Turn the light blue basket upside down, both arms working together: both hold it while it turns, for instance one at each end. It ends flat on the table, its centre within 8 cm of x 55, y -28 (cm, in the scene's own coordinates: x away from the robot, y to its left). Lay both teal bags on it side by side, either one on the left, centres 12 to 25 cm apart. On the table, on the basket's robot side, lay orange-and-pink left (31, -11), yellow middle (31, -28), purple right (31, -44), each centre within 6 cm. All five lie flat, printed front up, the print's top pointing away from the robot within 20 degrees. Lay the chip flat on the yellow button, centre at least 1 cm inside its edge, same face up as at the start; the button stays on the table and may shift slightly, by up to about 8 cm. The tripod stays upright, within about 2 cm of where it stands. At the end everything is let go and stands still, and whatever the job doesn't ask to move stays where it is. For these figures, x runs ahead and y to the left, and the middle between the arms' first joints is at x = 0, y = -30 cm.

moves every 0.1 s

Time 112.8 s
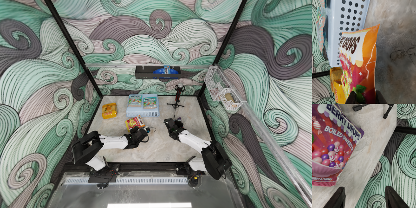C550 R553694360541558570531419549048 L461702356487551585525585453019

L463497508503464506490
L461497506503464508490
L460496504503465509490
L460495502503466510490
L460493500504467511490
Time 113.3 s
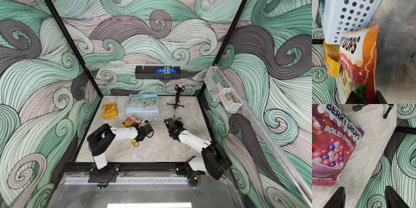C550 R553694360541558570531419549048 L455704361457554572544582464019

L462492499503468513490
L464490498503469514490
L466489497502470514490
L468489495500471514490
L470490492498472514490
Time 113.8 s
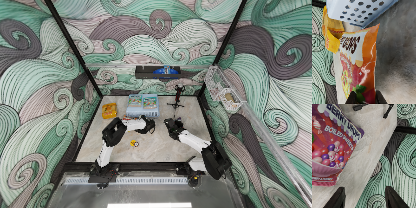C550 R554694360541558570532419549048 L449705365431554548556582488019

L473490490497473514490
L478498488495481512490
L482505487493490509490
L487513487491497506490
L490520490491500504490
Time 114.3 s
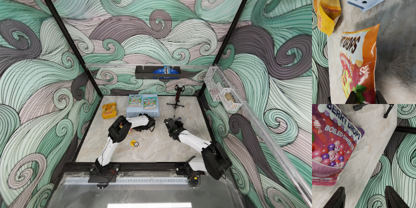C550 R554694360541558570532419549048 L448709363425557532560580499019

L492520493492501505514
L493517495493502508512
L493514496494502509522
L491512495494502511513
L495506494495502511508
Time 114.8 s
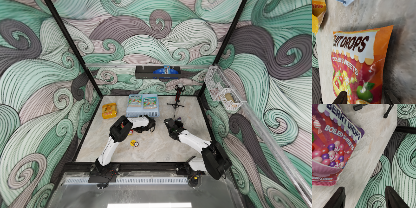C550 R554694360541558570532419549048 L449716363427562530564577497042

L499502493495502511500
L502501493495502511500
L505500492495502511500
L504497491495501510500
L502493490495500510500
